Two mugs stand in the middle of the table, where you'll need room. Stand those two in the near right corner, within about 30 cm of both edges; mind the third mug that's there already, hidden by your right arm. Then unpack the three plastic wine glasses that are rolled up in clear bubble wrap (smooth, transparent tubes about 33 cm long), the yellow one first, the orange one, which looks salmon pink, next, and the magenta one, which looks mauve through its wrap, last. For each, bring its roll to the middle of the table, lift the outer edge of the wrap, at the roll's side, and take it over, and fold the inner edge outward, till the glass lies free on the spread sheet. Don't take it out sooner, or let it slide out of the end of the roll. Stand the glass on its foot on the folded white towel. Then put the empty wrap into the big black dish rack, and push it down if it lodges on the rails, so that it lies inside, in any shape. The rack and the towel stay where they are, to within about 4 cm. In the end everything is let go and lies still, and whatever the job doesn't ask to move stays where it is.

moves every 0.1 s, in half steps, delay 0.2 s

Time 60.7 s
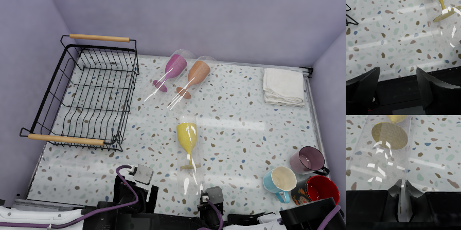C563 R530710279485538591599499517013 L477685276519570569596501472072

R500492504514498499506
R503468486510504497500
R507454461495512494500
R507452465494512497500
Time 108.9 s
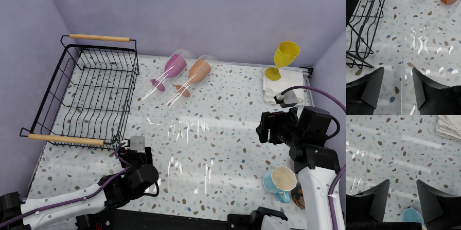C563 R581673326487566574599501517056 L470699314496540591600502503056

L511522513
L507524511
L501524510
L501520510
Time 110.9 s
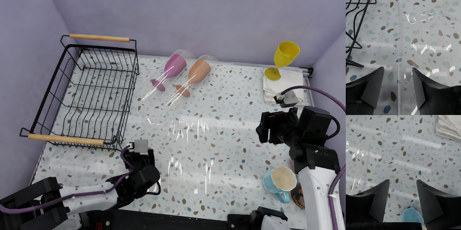C563 R581673326487566574599501517056 L472709316498540592600502502056

L500498500500500500460
L500498500500500500460
L500498500500500500460
L500498500500500500482
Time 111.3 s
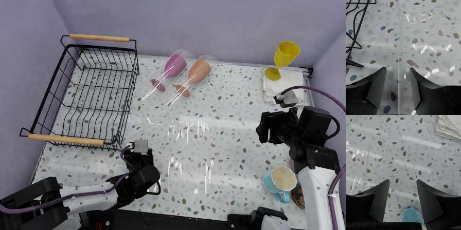C563 R581673326487566574599501517056 L472709316498540592600502502018

L500498500500500500488
hold
hold
hold
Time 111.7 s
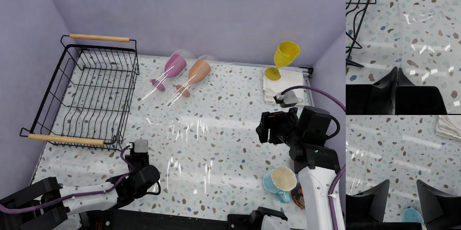C563 R581673326487566574599501517056 L472709316498540592600501502002

L510452495498502500500
L517408490496504500500
L527364486496506498500
L531344483494508497500
L520360472490508505500
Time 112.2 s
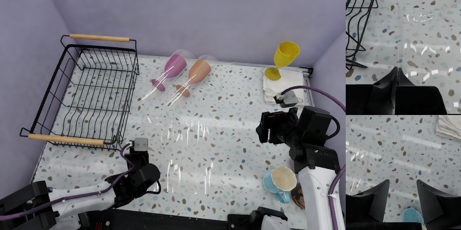C563 R581673326487566574599501517056 L474698316499539592600499501001

L505378469485508513500
L497382468485508515500
L493374470489506513500
L489366473491506511500
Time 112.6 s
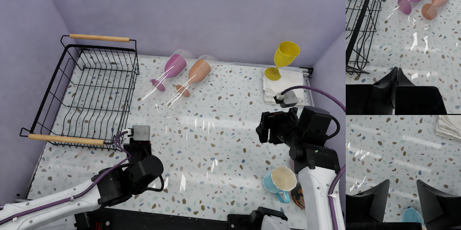C563 R581673326487566574599501517056 L479674315503541591600497498001

L486362475493506509500
L484362477493504509500
L484366477493504511500
L488374479493506513500
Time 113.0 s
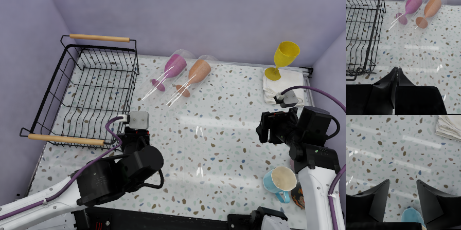C563 R581673326487566574599501517056 L479649313506541591600496495001

L488380481491506513500
L486390495491506513500
L485394507493506513500
L481412532499506514500
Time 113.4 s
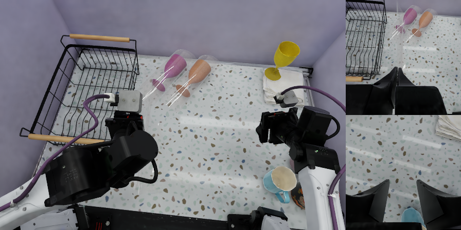C563 R581673326487566574599501517056 L479626313508542591600495493001

L479424554503504514500
L480444568507504513500
L491452575511506511500
L499458576513508507500
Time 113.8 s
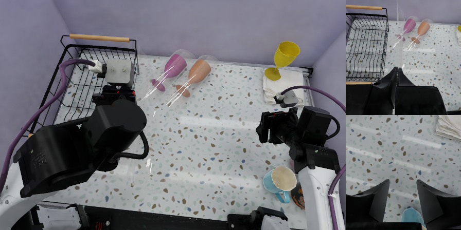C563 R581673326487566574599501517056 L476612320506540591600498494001

L507454582516510501500
L512446589520510496500
L513444593522510494500
L518450569519510492500
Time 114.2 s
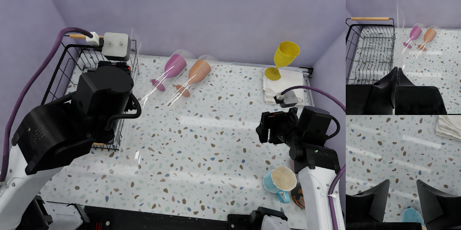C563 R581673326487566574599501517056 L473609332504538593600503495001

L516450569519510492500
L511448571521510492500
L504440584523508492500
L479442582521506492500
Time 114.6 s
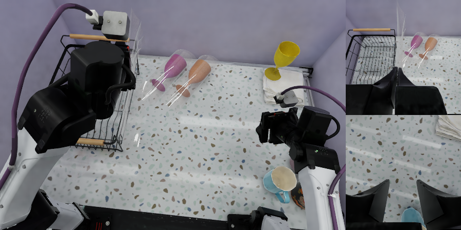C563 R581673326487566574599501517056 L472604344505532595600504493001

L468442571519508492500
L465446551515508493500
L453446534513508493500
L448454523511510493500
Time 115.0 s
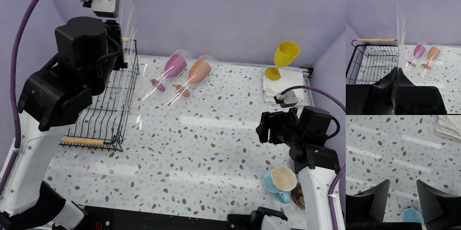C563 R581673326487566574599501517056 L464601355504528596600503495001

L435466518508510495500
L455474510506510497500
L454472500508512497500
L449470495508512497500
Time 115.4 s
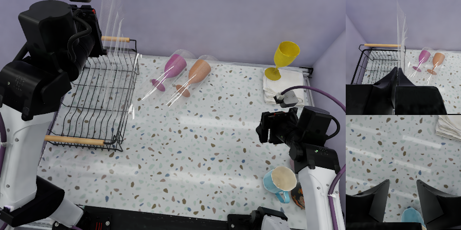C563 R581673326487566574599501517056 L452598360502527596600502497001

L431470494510512495500
L443470493510508495500
L449476495510510497500
L454476500510514497500
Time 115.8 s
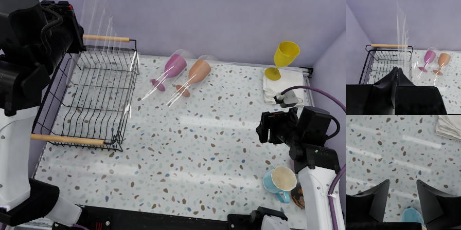C563 R581673326487566574599501517056 L440598361502528596600501498001

L440480503510514497500
L448476505512510497500
L454474502512512499500
L456470502514514499500
